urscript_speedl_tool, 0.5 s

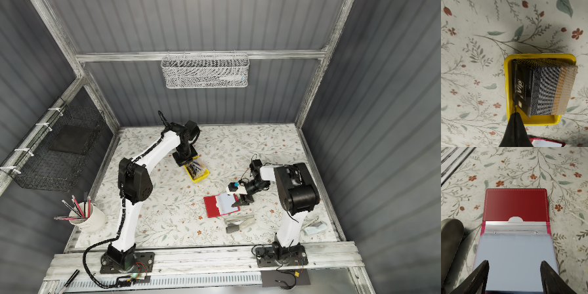R 45 859 376, -77 60 -21, -26 1 96, 54. L -171 788 531, -1 100 4, 86 -2 51, 0. Camera 886, -1 78 63, 100 1 0

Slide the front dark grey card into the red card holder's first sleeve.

speedl(in_tool([0.000, 0.000, 0.000, 0.01, 0.00, 0.01]), a=5) # right
rq_move(108) # right
speedl(in_tool([-0.105, -0.013, -0.048, -0.64, -0.10, 0.11]), a=5) # left
rq_move(255) # left
